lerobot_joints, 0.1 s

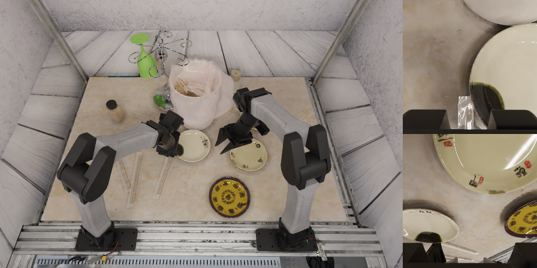R joints 19 115 92 -72 -24 80, 300 -85 112, -21 36 -91, -88 -47 1, 36. L joints -32 109 68 -31 -6 -18, 313 112 13, 32 -7 -94, -22 -97 0, 12. Camera -82 -18 866, 51 0 -86, 0 -100 0
{"right_j1.pos": 18.9, "right_j2.pos": 114.8, "right_j3.pos": 91.9, "right_j4.pos": -71.8, "right_j5.pos": -24.2, "right_j6.pos": 80.0, "right_grip.pos": 48, "left_j1.pos": -32.2, "left_j2.pos": 109.1, "left_j3.pos": 68.2, "left_j4.pos": -31.1, "left_j5.pos": -6.4, "left_j6.pos": -18.4, "left_grip.pos": 16}

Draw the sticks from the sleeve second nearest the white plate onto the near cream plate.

{"right_j1.pos": 18.9, "right_j2.pos": 114.8, "right_j3.pos": 91.9, "right_j4.pos": -71.8, "right_j5.pos": -24.2, "right_j6.pos": 80.0, "right_grip.pos": 49, "left_j1.pos": -31.3, "left_j2.pos": 107.4, "left_j3.pos": 67.7, "left_j4.pos": -32.6, "left_j5.pos": -6.3, "left_j6.pos": -17.4, "left_grip.pos": 9}
